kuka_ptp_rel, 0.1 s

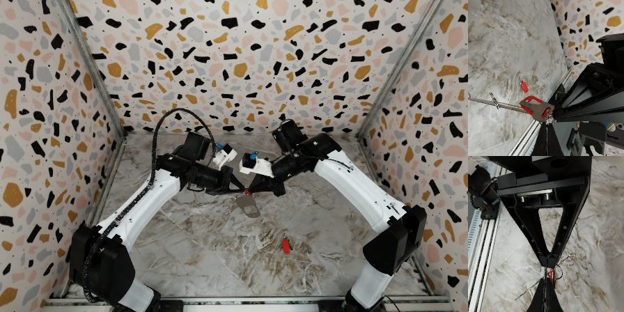R joints 32 103 105 -69 -39 -48, 280 2 250, -9 69 -72, 99 3 -10, 2. L joints -25 89 79 -46 50 -23, 283 37 250, 2 -85 -52, -31 -50 81, 2. Camera -115 75 875, 64 -2 -77, -1 -100 2

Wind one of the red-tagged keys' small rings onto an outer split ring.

R: PTP_REL {A1 -0.02, A2 0.00, A3 0.00, A4 0.00, A5 -0.06, A6 0.00}
R: GRIP(0.0)
L: PTP_REL {A1 -0.03, A2 0.53, A3 0.54, A4 -0.40, A5 0.05, A6 -2.06}
L: GRIP(0.0)
